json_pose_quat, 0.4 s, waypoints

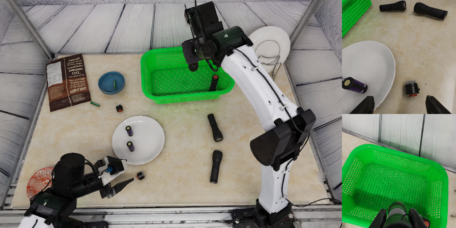R 511 -120 272, 69 10 -71, 24 -97 9, 26. L 172 132 94, 36 -77 -52, -93 -33 -15, 58. Camera -24 -5 800, 49 -3 -87, -8 -100 -1
{"right": {"position": [0.511, -0.120, 0.272], "rotation": [0.005, -0.917, -0.126, -0.379], "gripper": 0.026}, "left": {"position": [0.172, 0.132, 0.094], "rotation": [0.227, 0.691, -0.534, 0.432], "gripper": 0.058}}

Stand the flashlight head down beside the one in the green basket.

{"right": {"position": [0.510, -0.140, 0.229], "rotation": [-0.001, -0.948, -0.004, -0.317], "gripper": 0.000}, "left": {"position": [0.157, 0.132, 0.057], "rotation": [0.249, 0.734, -0.517, 0.363]}}
